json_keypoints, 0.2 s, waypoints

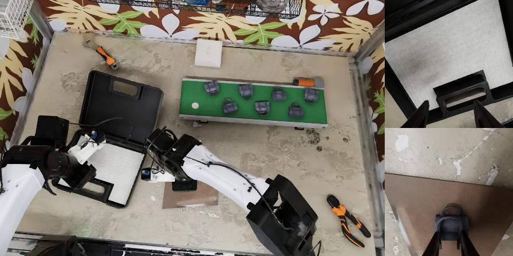R 231 22 38, -2 -1 -100, 99 12 -2, 26. L 224 298 90, 15 -11 -98, -57 -82 1, 55. Camera 62 -3 875, 37 2 -93, 8 -100 1
{"right": {"points": [234.3, 23.1, 157.5, 208.6, 19.0, 38.1, 254.4, 24.6, 37.0]}, "left": {"points": [206.3, 310.8, 208.4, 203.0, 266.7, 90.7, 245.4, 328.4, 90.2]}}

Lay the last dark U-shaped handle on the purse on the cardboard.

{"right": {"points": [236.0, 24.7, 157.4, 216.8, 21.2, 37.6, 252.6, 25.6, 37.2]}, "left": {"points": [206.3, 310.8, 208.4, 203.2, 267.1, 90.8, 245.1, 328.0, 90.3]}}
